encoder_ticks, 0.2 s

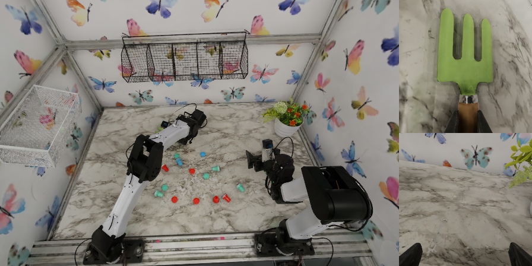R joints 0 91 12 61 -12 -7, 353 -274 90, 94 19 -28, 21 -98 5, 93. L joints -33 150 127 -53 -38 -102, 513 90 23, 51 41 -76, 85 -38 37, 21. Camera -101 -6 808, 62 -1 -78, -4 -100 -1
2044,3081,2185,2745,1917,1965,93,1672,3751,3494,1446,1620,892,21

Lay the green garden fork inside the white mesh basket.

2044,3081,2185,2745,1917,1965,93,1673,3708,3498,1402,1623,906,0
